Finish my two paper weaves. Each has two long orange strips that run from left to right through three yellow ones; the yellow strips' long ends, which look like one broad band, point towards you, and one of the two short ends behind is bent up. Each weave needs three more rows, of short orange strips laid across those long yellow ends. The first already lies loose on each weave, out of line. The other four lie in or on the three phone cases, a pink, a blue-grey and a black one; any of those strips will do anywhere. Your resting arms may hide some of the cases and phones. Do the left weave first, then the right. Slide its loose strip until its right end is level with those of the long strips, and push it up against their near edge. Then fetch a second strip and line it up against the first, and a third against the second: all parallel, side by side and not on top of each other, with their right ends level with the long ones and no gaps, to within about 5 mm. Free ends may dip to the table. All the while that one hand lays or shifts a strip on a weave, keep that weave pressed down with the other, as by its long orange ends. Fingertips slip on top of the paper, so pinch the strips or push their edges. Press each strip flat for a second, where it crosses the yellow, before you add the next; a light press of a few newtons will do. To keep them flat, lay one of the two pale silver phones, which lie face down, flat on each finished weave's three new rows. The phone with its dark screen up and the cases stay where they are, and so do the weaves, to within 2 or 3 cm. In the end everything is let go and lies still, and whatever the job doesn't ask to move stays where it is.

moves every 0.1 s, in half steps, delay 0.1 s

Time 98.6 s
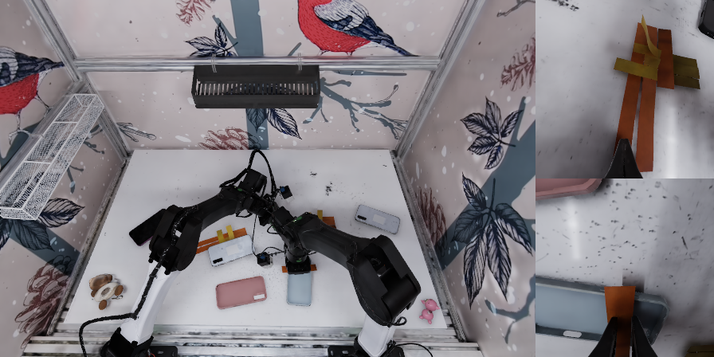C552 R519722336499600503493497600016 L513727381572569501518482403000

R539456543511506505500 L491520493493498505500
R549492556500506498500 L491520493493498505500
R550504569497504496500 L491520493493498505500
R544506570497500496500 L491520493493498505500
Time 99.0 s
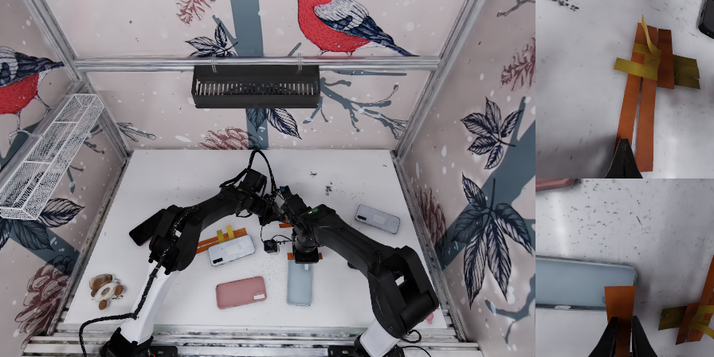C552 R524714343495599510498490599016 L513727381572569501518482403000

R540508567497500496500 L491520493493498505500
R542512568495498495500 L491520493493498505500
R543516564495496495500 L491520493493498505500
R541516559494496497500 L491520493493498505500
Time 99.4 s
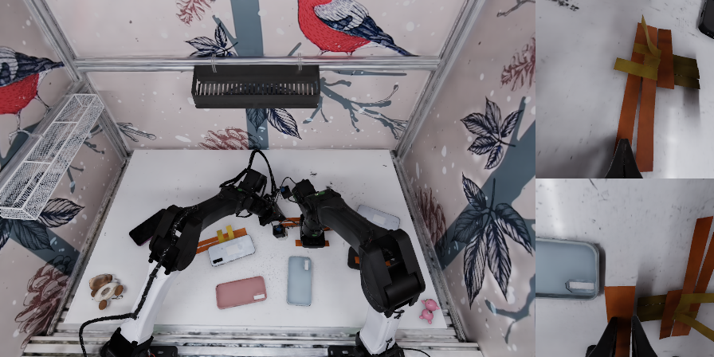C552 R531716355498600507500493600016 L513727381572569501518482403000

R530512538496496498500 L491520493493498505500
R523514529496494498500 L491520493493498505500
R517516522494492497500 L491520493493498505500
R517520524494494497500 L491520493493498505500
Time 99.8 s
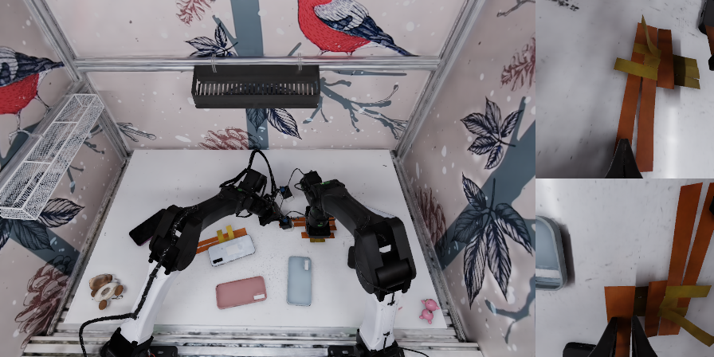C552 R536719362499600504499496600016 L513727381572569501518482403000

R520520521494496499500 L491520493493498505500
R518514516494496499500 L491520493493498505500
R512510514 L491520493493498505500
R508508513 L491520493493498505500
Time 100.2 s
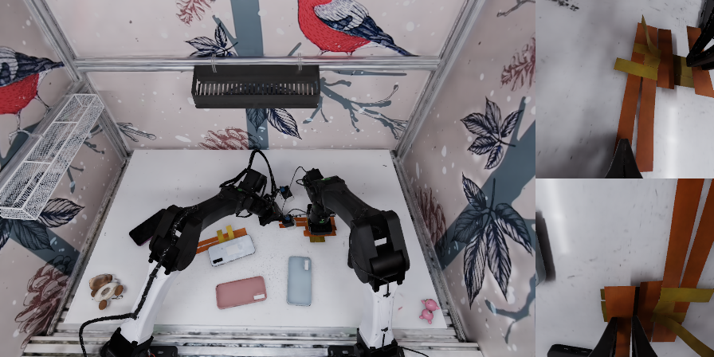C552 R539722365500600501497499600016 L513727381572569501518482403000

R509510509496498500500 L491520493493498505500
R511512509 L491520493493498505500
R511510509 L491520493493498505500
R508506503 L491520493493498505500
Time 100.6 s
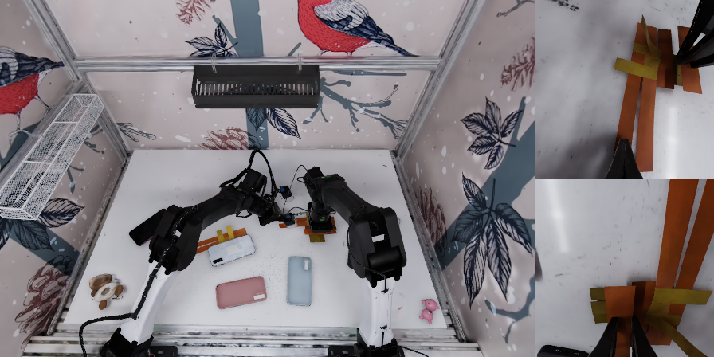C552 R540724367501600500496500600016 L513727381572569501518482403000

R504502500 L491520493493498505500
L491520493493498505500
L491520493493498505500
L491520493493498505500
L491520493493498505500
L491520493493498505500
L491520493493498505500
L491520493493498505500
L491520493493498505500
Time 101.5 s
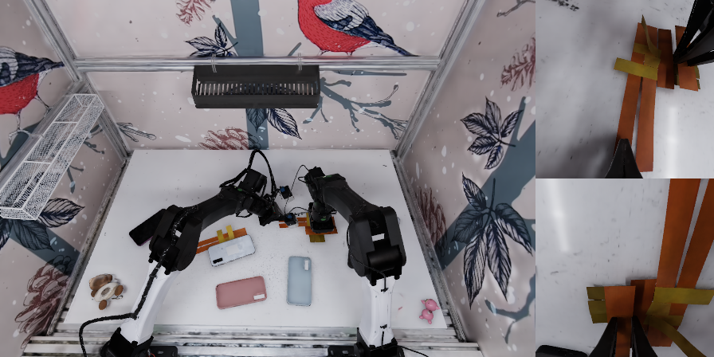C552 R540724368501600499496501600016 L513727381572569501518482403000

L491520493493498505500
L491520493493498505500
L491520493493498505500
R502506502498498500500 L491520493493498505500
R504512502 L491520493493498505500
R504516502496500500500 L491520493493498505500
R502514500 L491520493493498505500
R500508500 L491520493493498505500
R500502502 L491520493493498505500
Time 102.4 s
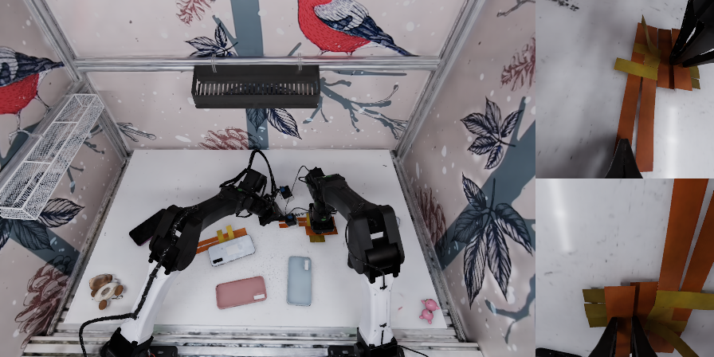C552 R541726368501600497496503600016 L513727381572569501518482403000

L491520493493498505500
L491520493493498505500
L491520493493498505500
L491520493493498505500
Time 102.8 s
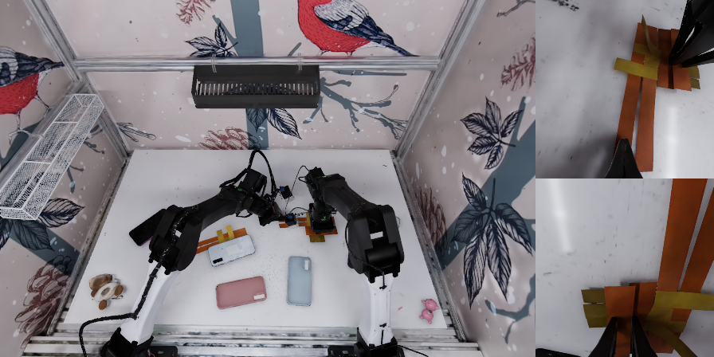C552 R541726368501600497496503600016 L513727381572569501518482403000

L491520493493498505500
L491520493493498505500
L491520493493498505500
L491520493493498505500
L491520493493498505500
L491520493493498505500
R500500500500500500514 L491520493493498505500
R500500500500500500508 L491520493493498505500
L491520493493498505500
L491520493493498505500
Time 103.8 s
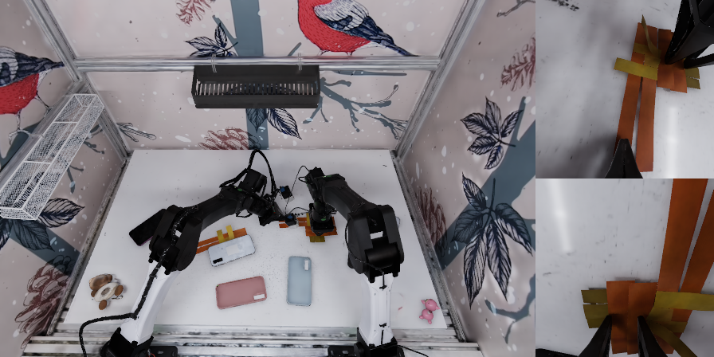C552 R541726368501600497496503600025 L513727381572569501518482403000

L491520493493498505500
L491520493493498505500
L491520493493498505500
L491520493493498505500
L491520493493498505500
L491520493493498505500
L491520493493498505500
L491520493493498505500
L491520493493498505500
L491520493493498505500
L491520493493498505500
R500500500500500500476 L491520493493498505500
R500500500500500500476 L491520493493498505500
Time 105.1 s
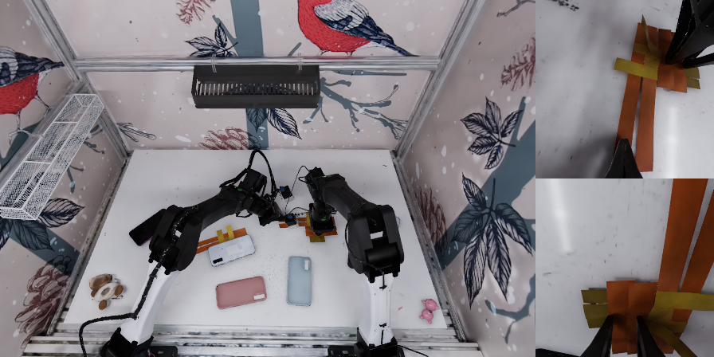C552 R541726368501600497496503600024 L513727381572569501518482403000

R500504498498500500492 L491520493493498505500
R500510498 L491520493493498505500
R500514496494500499500 L491520493493498505500
R500518496 L491520493493498505500
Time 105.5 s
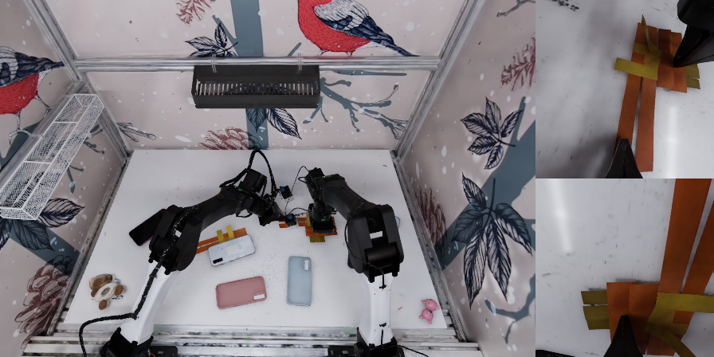C552 R541727368501600497496503600000 L513727381572569501518482403000

R501520494494500497500 L491520493493498505500
R501518494 L491520493493498505500
R501518494 L491520493493498505500
R501518494 L491520493493498505500
R501518494 L491520493493498505500
R501518494 L491520493493498505500
R501518494 L491520493493498505500
R503516494 L491520493493498505500
R501516494 L491520493493498505500
R501516494 L491520493493498505500
R501516494 L491520493493498505500
R503516494 L491520493493498505500
R503516494 L491520493493498505500
R501516494 L491520493493498505500
R501516494 L491520493493498505500
R501516494 L491520493493498505500
R503516494 L491520493493498505500
R502516496 L491520493493498505500
R503516494 L491520493493498505500
R501516494 L491520493493498505500
R501516494 L491520493493498505500
